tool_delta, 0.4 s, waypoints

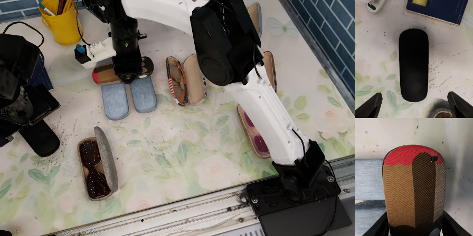R -142 629 524, -14 99 4, -24 -7 97, 64. L -339 595 345, -23 94 23, 71 0 70, 89. Camera 694, -1 86 51, 100 1 0

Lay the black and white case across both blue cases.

R501501498499501500481 L500500500500500500501
